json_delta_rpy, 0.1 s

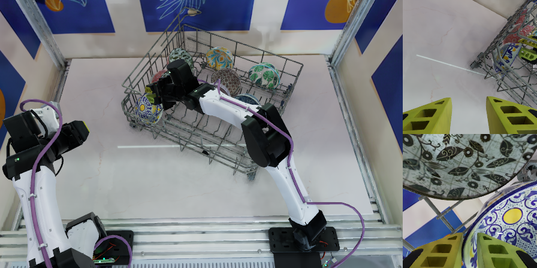R 460 172 154, 37 80 -46, -60 -17 -78, 11. L 266 343 235, 77 -16 -62, 14 -90 42, 29. Camera -179 -4 938, 52 0 -86, -2 -100 -1

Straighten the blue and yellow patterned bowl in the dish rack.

{"right": {"position": {"x": 0.2, "y": -0.2, "z": -0.3}, "grip": 0.07}}
